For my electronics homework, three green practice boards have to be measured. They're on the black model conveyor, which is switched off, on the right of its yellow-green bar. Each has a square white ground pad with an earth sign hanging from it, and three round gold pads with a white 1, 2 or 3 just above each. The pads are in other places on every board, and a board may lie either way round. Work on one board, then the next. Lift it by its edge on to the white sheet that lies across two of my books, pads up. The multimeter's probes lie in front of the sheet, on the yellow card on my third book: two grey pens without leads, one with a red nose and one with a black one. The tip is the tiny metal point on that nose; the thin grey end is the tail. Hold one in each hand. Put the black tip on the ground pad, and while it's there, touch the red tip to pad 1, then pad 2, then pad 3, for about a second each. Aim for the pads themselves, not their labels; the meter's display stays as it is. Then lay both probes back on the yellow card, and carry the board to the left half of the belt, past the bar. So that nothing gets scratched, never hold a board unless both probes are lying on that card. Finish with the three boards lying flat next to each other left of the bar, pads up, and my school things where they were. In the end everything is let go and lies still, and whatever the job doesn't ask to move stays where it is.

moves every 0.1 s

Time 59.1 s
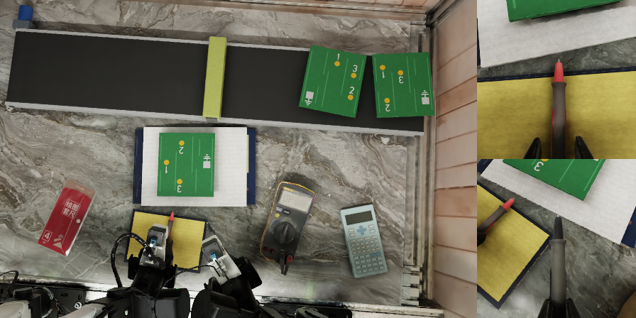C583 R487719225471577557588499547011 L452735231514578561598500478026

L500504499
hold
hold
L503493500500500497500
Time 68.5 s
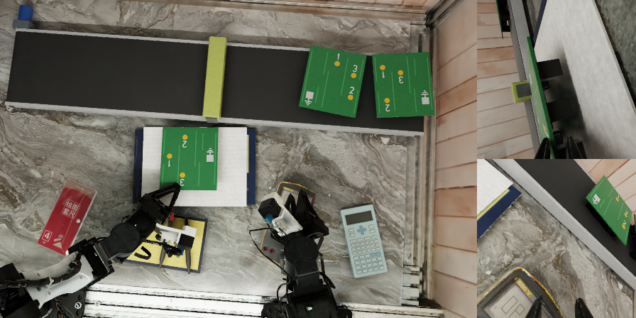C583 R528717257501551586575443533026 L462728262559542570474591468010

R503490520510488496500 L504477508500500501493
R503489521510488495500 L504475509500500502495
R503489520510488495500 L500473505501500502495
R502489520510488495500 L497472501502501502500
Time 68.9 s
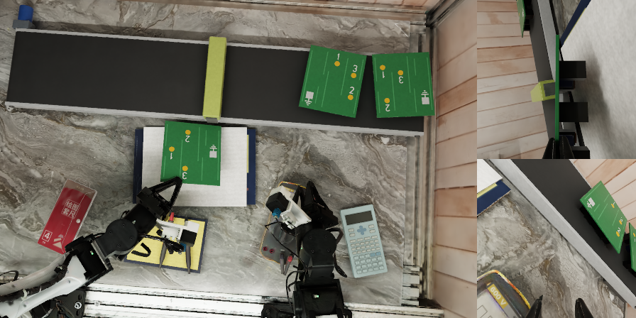C583 R533719261498549587570439536026 L464717265559538571477592470003

R499489515509490497500 L496479499503501501500
R499488515510490497500 L494470500506501498500
R500487515510490496500 L492463501509500495504
R501491513508492497500 L491464501508500495500
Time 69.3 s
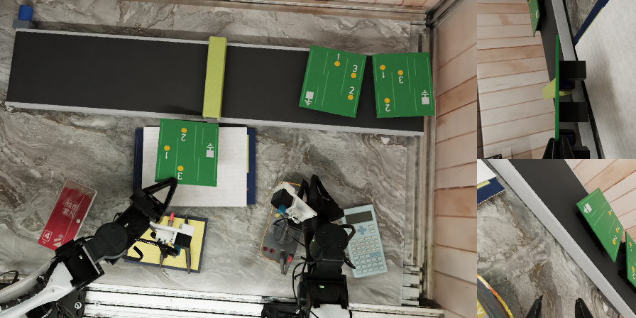C583 R535719265495546589566435537026 L463708264561533572479594474003

R502491514508492496500 L481469507508500494500
R503490515509491496500 L470479513507500496500
R503490514508492497500 L472491511505500499500
R502488514509492497500 L472494513504502499500
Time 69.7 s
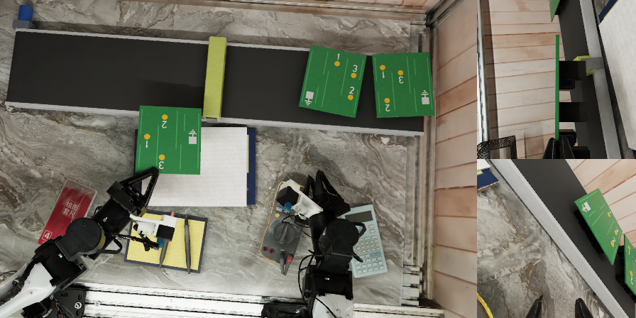C583 R538720267493544589562432539026 L454701269560527576484596479003

R500486515510492496500 L473495514503504499500
R502486516509492496500 L468497517503505499500
R501486513508494497500 L476498511503504499500
R501484515509494497500 L480499509503506499500
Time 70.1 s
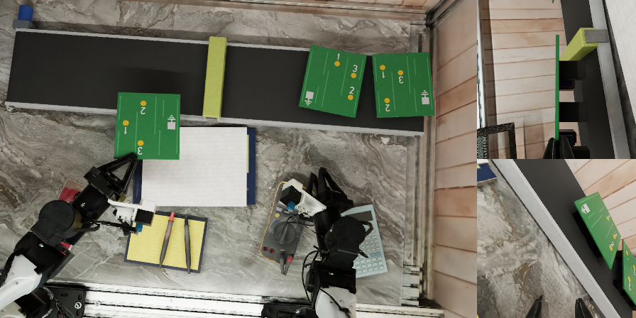C583 R540721269490542590559430539026 L444701276559527576485596478003

R502483517510493496500 L479498510503507499500
R505485518509493496500 L471497516503506498500
R504483517509494497500 L477497512504505499500
R503480518510494496500 L481498510504507499500
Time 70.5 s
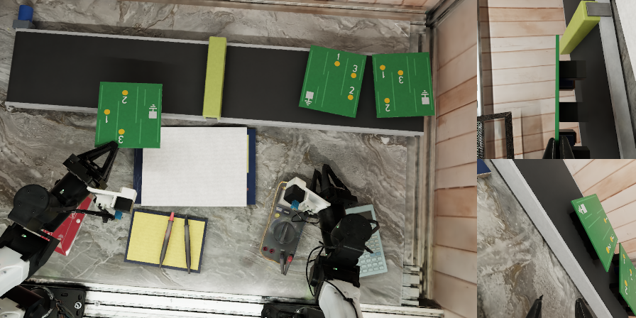C583 R542722270489541591557428539026 L434701282558526577486596478003

R503482518510493496500 L480499511504508499500
R505485519509493496500 L473499517504507499500
R504485517508494497500 L480496514504506499500
R503484517508493496500 L483491515506507499500
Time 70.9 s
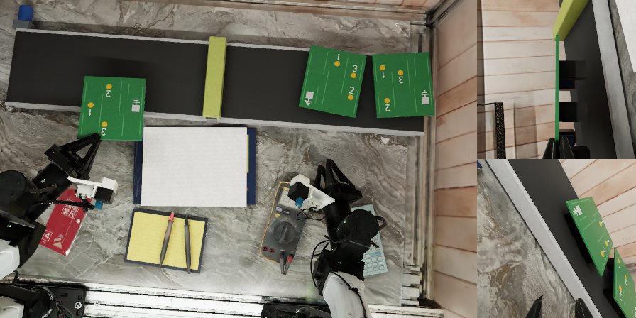C583 R544722273486537592553425539026 L423704287560528575486596476003

R503484516509493496500 L482488518507508498500
R506487517508493496500 L475489523507507499500
R504488515507494497500 L480491518506506499500
R503487515508494496500 L482491516506507500500
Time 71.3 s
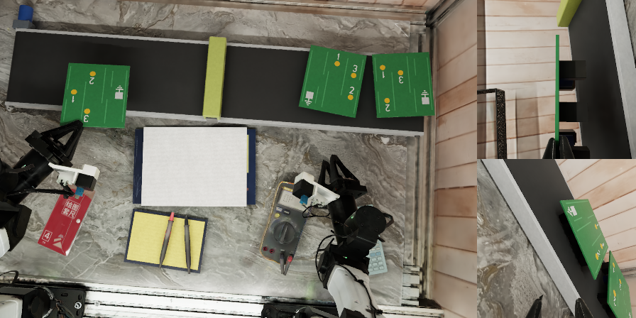C583 R547722276484536592550422538026 L414703293560526576487596477003

R503487516508493496500 L480493517505508499500
R506489516508493496500 L474495522505507500500
R505488515507494496500 L479497517504506500500
R504488514507494496500 L480498514503506500500
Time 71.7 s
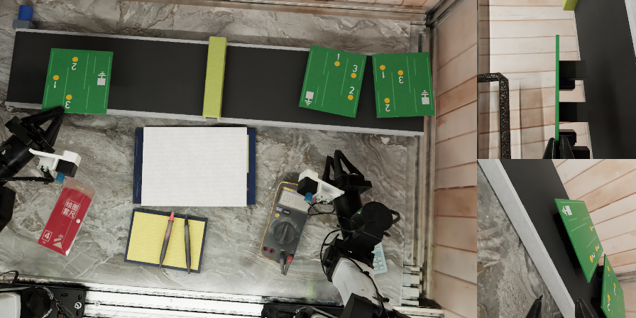C583 R549721279482533593546419537026 L404702301562523575488597481003

R503489515507493496500 L479500515502507500500
R506491516507493496500 L472502519501507500500
R504492513506494497500 L477504515500505500500
R504491513507494496500 L479506513500506500500
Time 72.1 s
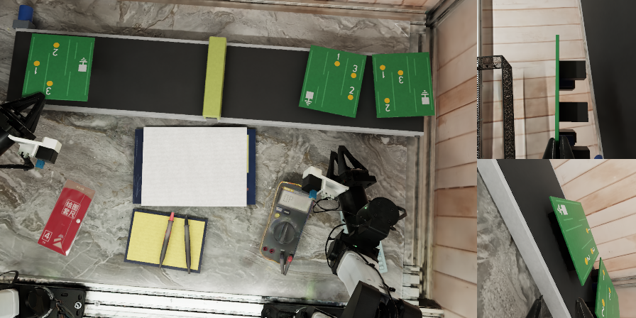C583 R551721281480531593543418536026 L395700307562521576488598483003

R504491513507494496500 L479508513499507499500
R507492515507494496500 L473509518498507499500
R505491513506494496500 L476508513498505499500
R505491514506493496500 L477510512498505499500
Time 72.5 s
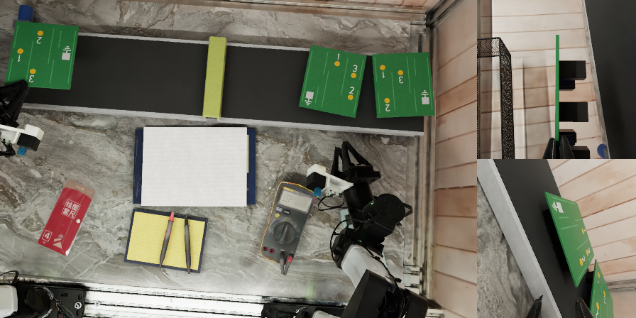C583 R554721284478528593539415535026 L385700314563520575487598485003

R505492515507493496500 L478513512498506498500
R506495514506493496500 L478515514497506498500
R508496515506493495500 L478521511497505498500
R508495515507492495500 L485524506497505498500
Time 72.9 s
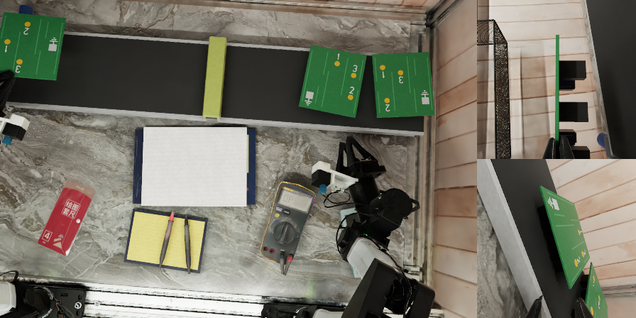C583 R557721287475526593535412533026 L377703320564519574487598486003

R506494514506493495500 L494523501497505498500
R505495512506493496500 L500525498497505498500
R503495511505493496500 L502522496498505499500
R504496511505494497500 L503520497499504499500
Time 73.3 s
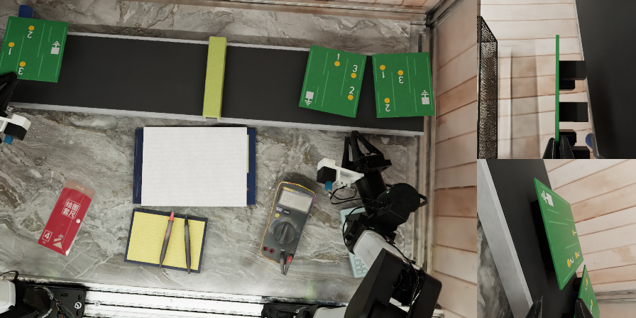C583 R559721290473523593530410531026 L375709321565521573488598483003

R503497510504494497500 L502518497500504499500
R501497508503495498500 L502514497501503499500
R501497508503495498500 L502514496500503499500
R502498507503496499500 L503514495500503499500
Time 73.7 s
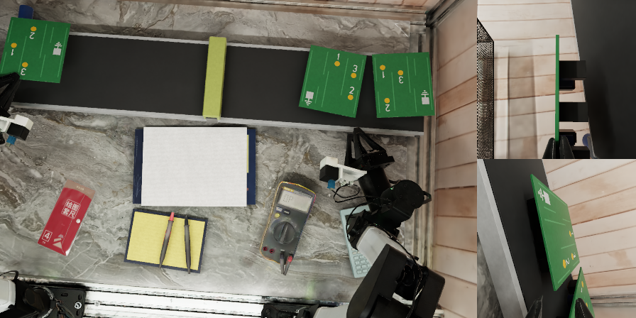C583 R560721291471522593527409530026 L375711321565520573487598484003

R503499507503496499500 L503517495499503498500
R503499508503496499500 L503520494498503498500
R502497507503496499500 L503519493497503498500
R500496506503496499500 L504516493497503498500
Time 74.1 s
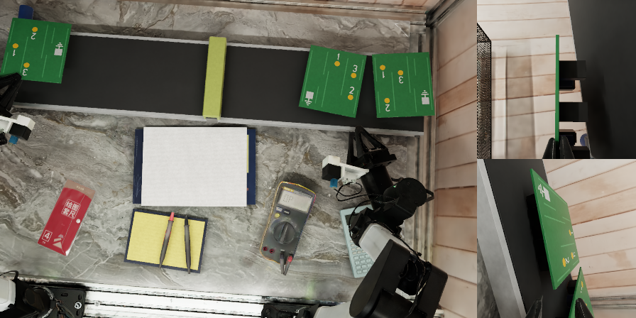C583 R561721292470521593526408529026 L375713322565520573487598485003

R499497505502497499500 L504512493498503498500
R499498505502497499500 L503512493498503498500
R500498505 L504512493498503498500
R499498505 L504513492497503498500
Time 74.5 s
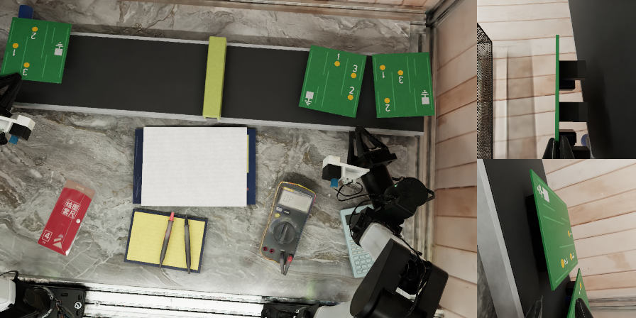C583 R561721293469520593525408529026 L375713322566519573487598486003

R499498503 L503512493497503498500
R499499501 L502509494498502498500
L501505496
L500502498
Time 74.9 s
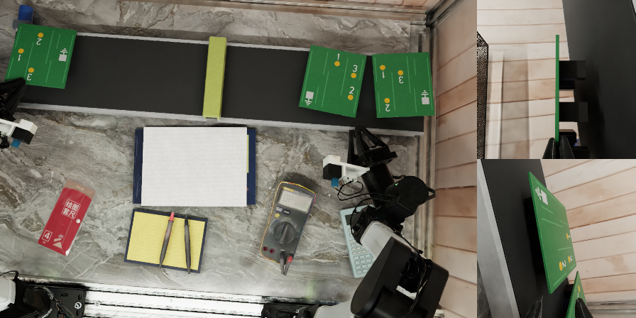C583 R561720293467519593525407528026 L376716320568520571488598484003

hold
hold
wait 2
R500502503501500496500 L495507498
R499504506502499491500 L490515496
